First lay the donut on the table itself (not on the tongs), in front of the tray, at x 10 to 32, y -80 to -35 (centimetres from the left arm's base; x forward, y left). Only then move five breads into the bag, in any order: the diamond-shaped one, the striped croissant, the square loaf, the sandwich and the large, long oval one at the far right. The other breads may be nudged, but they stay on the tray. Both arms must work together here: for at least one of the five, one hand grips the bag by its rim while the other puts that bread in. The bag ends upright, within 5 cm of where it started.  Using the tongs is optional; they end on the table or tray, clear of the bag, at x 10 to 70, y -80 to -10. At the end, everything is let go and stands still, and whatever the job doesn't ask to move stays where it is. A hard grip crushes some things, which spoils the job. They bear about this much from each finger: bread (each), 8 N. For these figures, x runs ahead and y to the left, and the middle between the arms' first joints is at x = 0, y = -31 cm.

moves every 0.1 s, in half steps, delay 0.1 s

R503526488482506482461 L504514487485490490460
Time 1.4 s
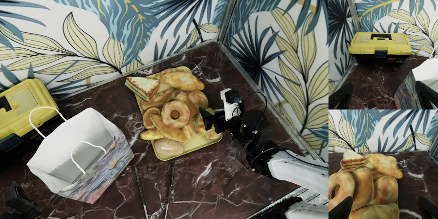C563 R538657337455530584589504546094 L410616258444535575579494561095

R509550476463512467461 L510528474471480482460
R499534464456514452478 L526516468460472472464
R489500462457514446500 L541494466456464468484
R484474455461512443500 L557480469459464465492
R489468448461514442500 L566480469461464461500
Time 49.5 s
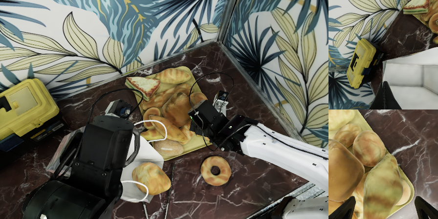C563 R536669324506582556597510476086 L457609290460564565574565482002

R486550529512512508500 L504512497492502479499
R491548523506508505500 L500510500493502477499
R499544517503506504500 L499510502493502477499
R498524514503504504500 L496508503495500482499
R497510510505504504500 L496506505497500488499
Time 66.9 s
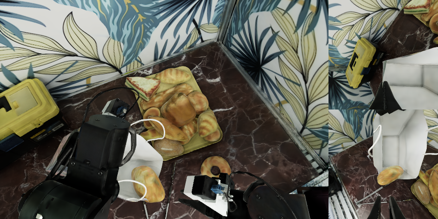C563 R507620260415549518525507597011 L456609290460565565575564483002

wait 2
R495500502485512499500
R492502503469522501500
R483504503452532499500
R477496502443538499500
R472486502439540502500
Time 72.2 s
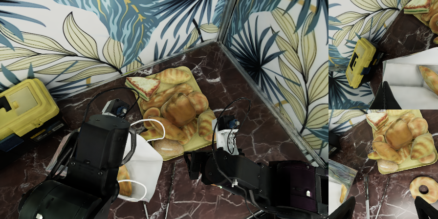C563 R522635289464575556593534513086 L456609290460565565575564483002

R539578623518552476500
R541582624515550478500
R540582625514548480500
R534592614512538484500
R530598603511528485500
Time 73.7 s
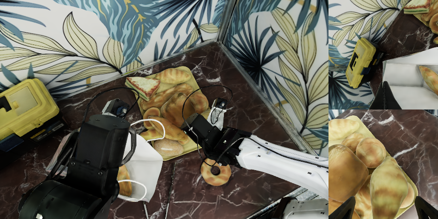C563 R535668322509573567596512474086 L456609290460565565575564483002

R506504501
R504500502
hold
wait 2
R492508503491490505500
R483516503482478509500
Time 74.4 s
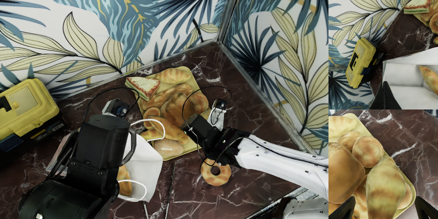C563 R536670322511574567596509474086 L456609290460565565575564483002

R489524513478476514500
R491526518478476518500
R491532520483482516500
R484534519490486515500
R482542509491490509500
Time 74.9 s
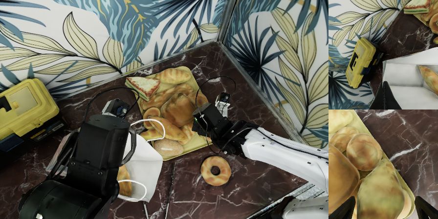C563 R539674327504580560597512478086 L456609290460565565575564483002

R486548502491492505500
R487532498493494505500
R487516498495496506500
R487502498497496507495
R486500498497496507495
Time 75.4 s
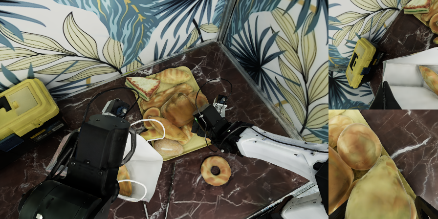C563 R539680328502582558597511480085 L456609290460565565575564483002

R486502498497496505495
R487502498497496505495
R489500499497496505495
R492500498498498504495
R494500499499498502495
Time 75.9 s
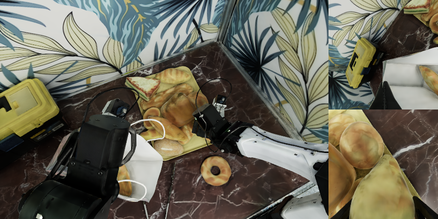C563 R538680328500582557597513481076 L456609290460565565575564483002

R496500500499500502495
R497500501499500502495
R497498501500500500495
R497498501502500501495
R497498501502500501495
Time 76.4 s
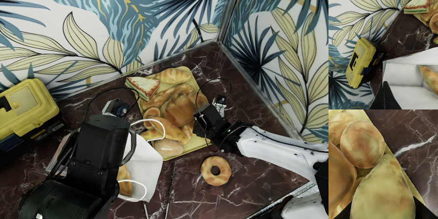C563 R537680327499583556597513482070 L456609290460565565575564483002

R499498502500500500495
R501498503500500500495
R499498502500500500509
hold
hold
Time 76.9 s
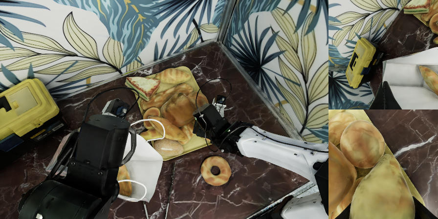C563 R537680327499583556597513482069 L456609290460565565575564483002

hold
R508484493495500496500
R518470482491500491500
R510436483494498495500
R503404488498494499500
R482380473505470509500
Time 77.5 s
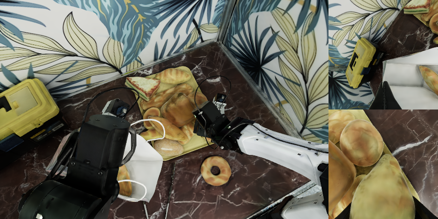C563 R538676327501585553598510482069 L456609290460565565575564483002

R465376452506446516500
R462390422507432519500
R457402409508426520500
R458418393511426519500
R464434385511428519500
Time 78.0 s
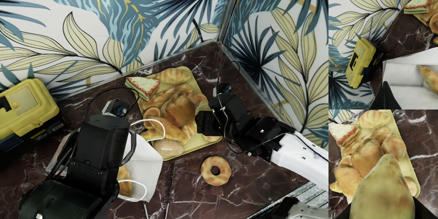C563 R531651319472578556596525512069 L456609290460565565575564483002

R468444376512430517500
R469446374514432518500
R467446374515432520500
R469446374515432520500
R468446376516434521500
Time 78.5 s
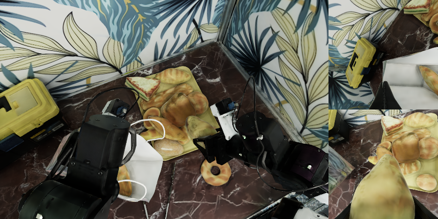C563 R525637298440566546578534553069 L456609290460565565575564483002

R467444378516434521500
R466440386518440522500
R465434397517446524500
R449412436517460526500
R432386472517472530500
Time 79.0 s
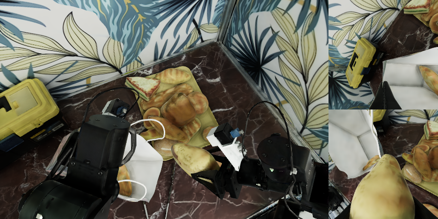C563 R518626277419554524548536580069 L456609290460565565575564483002

R434386499515486529500
R442410505513492524500
R469448501508494515500
R488458497507496514500
R495462496507498514500
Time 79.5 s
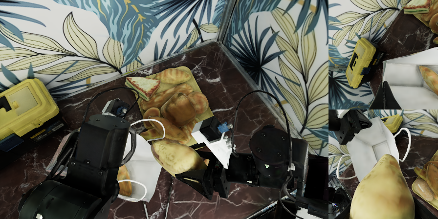C563 R508614276413546520538536585069 L456609290460565565575564483002

R496468494506496512500
R496470494506496512500
R498470495506498512500
R498474495506498512500
R500478496505498509500
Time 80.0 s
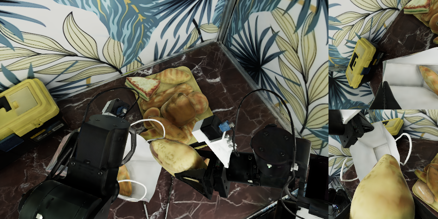C563 R508612276412544520537536586069 L456609290460565565575564483002

R499486497
hold
hold
hold
hold
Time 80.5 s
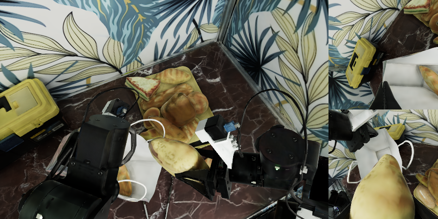C563 R507610276411540520535536587069 L456609290460565565575564483002

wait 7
R482494505499502511500
R463486509500504522500
R441506512498504528500
R427534514494506526500
R424556515492506516500
R429554515495508511500
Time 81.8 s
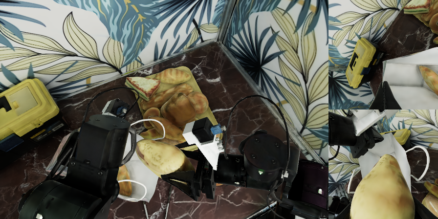C563 R498613276407532518530539587069 L456609290460565565575564483002

R433546515497508510500
R437544512499508506500
R446552510497508501500
R459560507495506496500
R479544508495506496500
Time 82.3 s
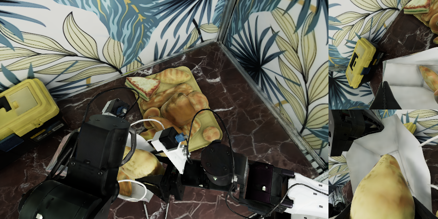C563 R485623275407532516529541587069 L456609290460565565575564483002

R493528510496508498500
R502514510498508499500
R505512509497508501500
R505516509496506498500
R505516507496506498500
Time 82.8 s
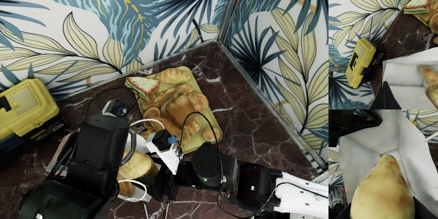C563 R482626276407532517530541586069 L456609290460565565575564483002

R505516507497506496500
R504512506
R503506504
hold
hold
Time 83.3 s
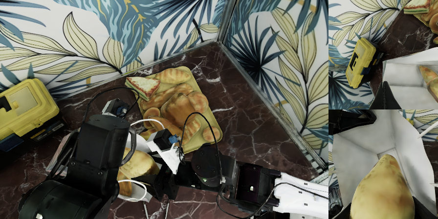C563 R483628277408533519532542585069 L456609290460565565575564483002

hold
hold
hold
R501500498500498500514
R501500498500498500510
R501500498500498500505
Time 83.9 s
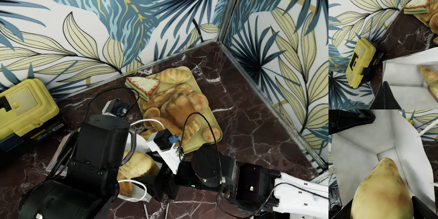C563 R483628277408534519533542585078 L456609290460565565575564483002

hold
hold
hold
hold
R520502496498498495500
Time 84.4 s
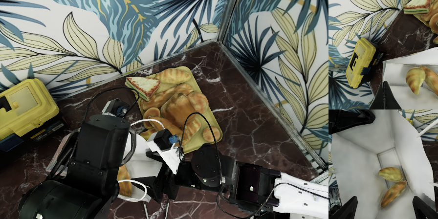C563 R483628277408534519533542585080 L456609290460565565575564483002

R540504490496496489500
R579488487494494484500
R608474483493494481500
R619474510491502478500
R616480536491510473500
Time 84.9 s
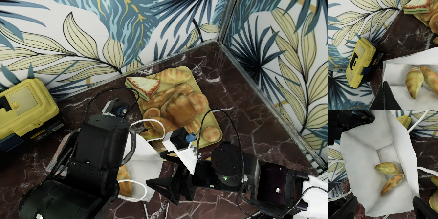C563 R495624275409538517534542584080 L456609290460565565575564483002

R582516566487520467506
R554550577482522463506
R533582584482528458500 L503502499496500494499
R523594595485532457500 L505506498494502488499
R520594596486534460500 L503506499493502481499
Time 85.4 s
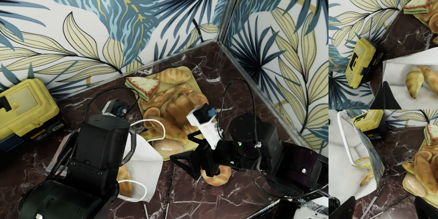C563 R508630290422556527555542572085 L456609290461565565575563482002

R520590598489534462500 L502510501492502479499
R509592597491532467500 L492508503493500483499
R500594598492528470500 L488508503495498487499
R482592589496522480500 L493508501495498491499
R469586583500516491500 L496508500496498494499
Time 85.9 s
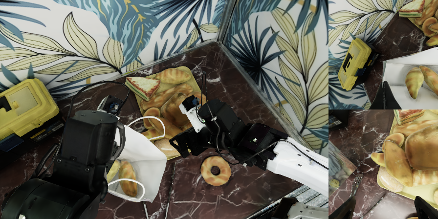C563 R511653307445577532577532556085 L456609290467569564581556481002

R473570556502510496500 L498506499
R481562535500506496500 L497504501
R492538521 L497504501
R500524513 L497504501
R504512511 L497504501
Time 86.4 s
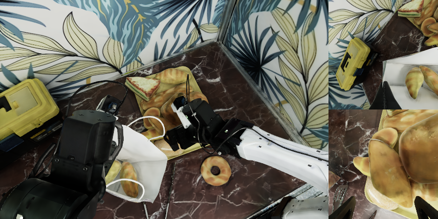C563 R507667314450580532580529553085 L456609290468570564582554481002

R505508509 L497504501
R505510507
R505510507
R506510505
R505508504
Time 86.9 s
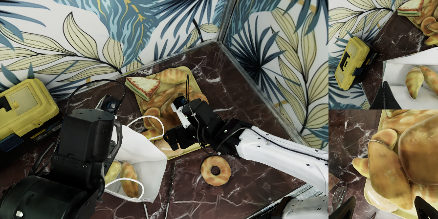C563 R507667314450580533580529552085 L455610290468571563582554481002

R504504502
hold
hold
hold
R491506505498490508500
R480510508497480516500
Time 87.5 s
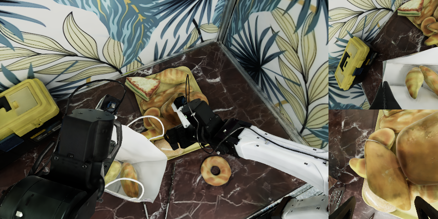C563 R507668315451581533581528551085 L455610290468571563582554481002

R479528516497482516500
R475542515498484513500
R477546502497488507500
R478546494496488503500
R484528492498490504500
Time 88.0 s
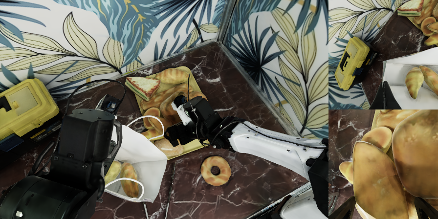C563 R506676319447580529579533552085 L455610290468571563582554481002

R488514492499492502500
R493504492501494503495
R495504491500494500495
R495504491500494500495
R495504491500494500495
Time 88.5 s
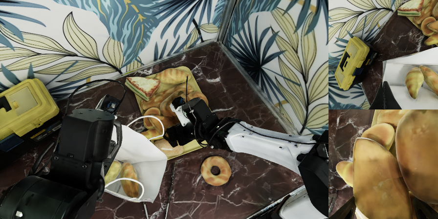C563 R505678319446579528578534553081 L455610290468571563582554481002

R495504491500494500495
R497504492500496500495
R499504493500496500495
R498504495498498499495
R498502495498498499495
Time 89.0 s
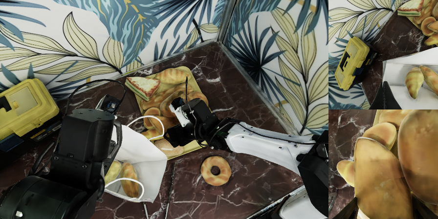C563 R505678319445579528577534555072 L455610290468571563582554481002

R498502495498498499495
R499500497498500499495
R499500497498500499495
R499500497498500499495
R501500498498500499495
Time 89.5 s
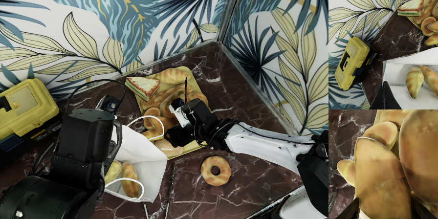C563 R505678318445579527576534555068 L455610290468571563582554481002

R501500498498500499509
hold
hold
hold
hold
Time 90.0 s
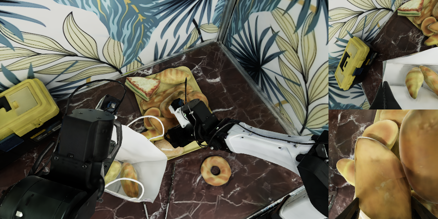C563 R505679318445579527576534555068 L455610290468571563582554481002

hold
R505488494496500498500
R513478486494500495500
R514456485495500496500
R512434484
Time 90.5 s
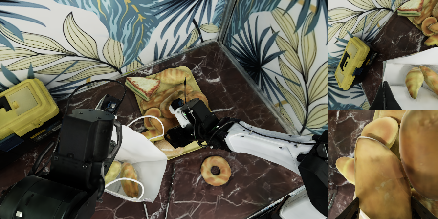C563 R505679317447581524577534554068 L455610290468571563582554481002

R503414493505500504500
R490402506510502511500
R487420514512502512500
R489444513511502510500
R494462508509502509500
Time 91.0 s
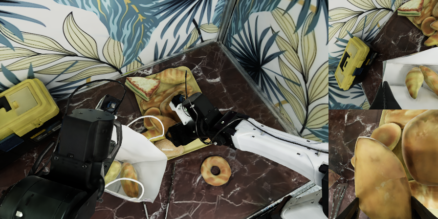C563 R506669315448582523577533554068 L455610290468571563582554481002

R496466509509502509500
R495464511509502509500
R495464511509502509500
R495468511509502509500
R495476511507502508500
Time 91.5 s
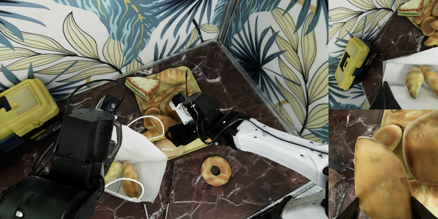C563 R506667315447581524577534555068 L455610290468571563582554481002

R495486511505502504500
R497496507
R499498506
R499498506
R500500504
R500500504
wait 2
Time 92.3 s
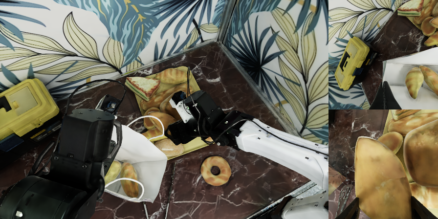C563 R505665316445579526576534556068 L455610290468571563582554481002

hold
R502504501
R502504501
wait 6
R512494484499498497500
R524484469497494496500
R547454438495490496500
R567426415497486496500
R579402396501482498500
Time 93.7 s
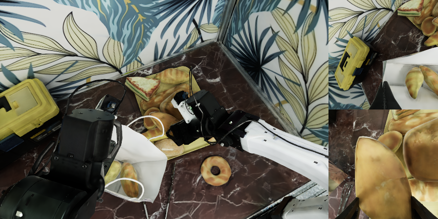C563 R508660313445579526575534556068 L455610290468571563582554481002

R581402386501480498500
R578414378501476498500
R573420375501472498500
R562420370505468503500
R556416369508468506500
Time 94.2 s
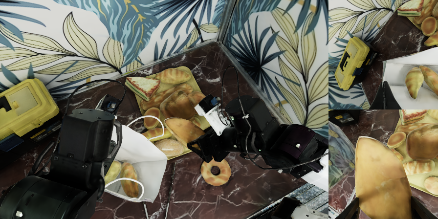C563 R521636296438574527568533565068 L455610290468571563582554481002

R527414380513468506500
R502410399513472504500
R457416433511474501500
R429424459506478496500
R426448483503486495500
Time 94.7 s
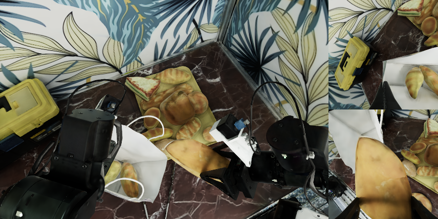C563 R520613276426564520548530582068 L455610290468571563582554481002

R436470489501490494500
R472494493499496493500
R497488492
R505494494
R505502494
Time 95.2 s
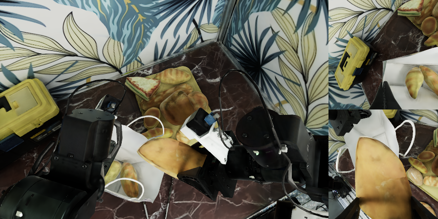C563 R509607275427566516544528585068 L455610290468571563582554481002

R505506494
R503504493
R503504493
R503502495
hold
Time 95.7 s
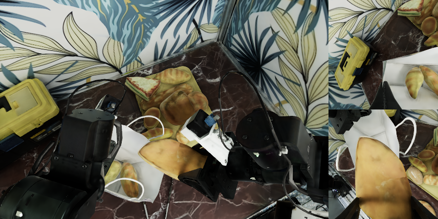C563 R510608274428567516544528585068 L455610290468571563582554481002

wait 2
R471496504499500515500
R441492512497502530500
R417514516494502531500
R404532516493502528500
R400546514496500518500
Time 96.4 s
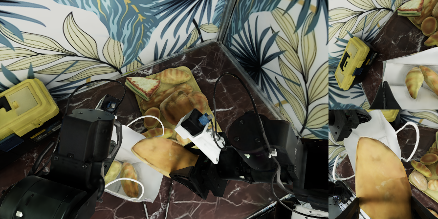C563 R504610276423562517544532584068 L455610290468571563582554481002

R405554514497498510500
R419554512498498504500
R436556509498498499500
R457538506
R475522506
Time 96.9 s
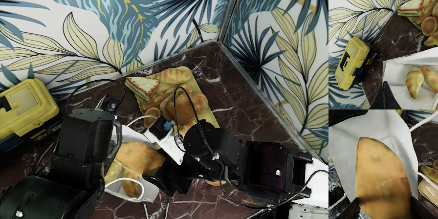C563 R491621277423562514543535583068 L455610290468571563582554481002

R487508505
R489506504
R492508503
R492508503
R495510502
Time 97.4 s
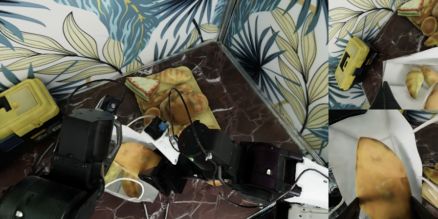C563 R488623277422561514542536583068 L455610290468571563582554481002

R495508502
R497508501
R497504501
hold
hold
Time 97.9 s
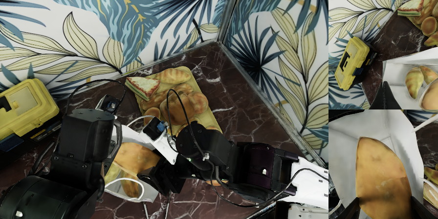C563 R488624278422561514542535583068 L455610290468571563582554481002

hold
R500500500500500500514
R500500500500500500510
R500500500500500500505
hold
hold
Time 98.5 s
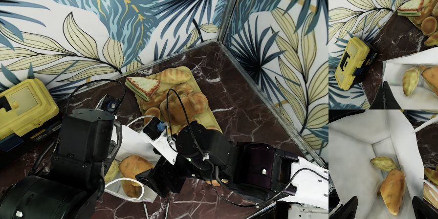C563 R487624278422561514542536583079 L455610290468571563582554481002

hold
hold
R528498491496498494500
R552496485494498488500
R587466480498494490500
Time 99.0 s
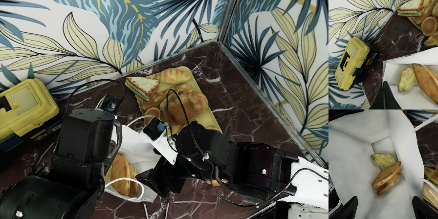C563 R488624277423562513543535583079 L455610290468571563582554481002

R614430479503490495500
R601428530523480498495
R577444579542472496495
R545498624550474484495
R521540636550476475500
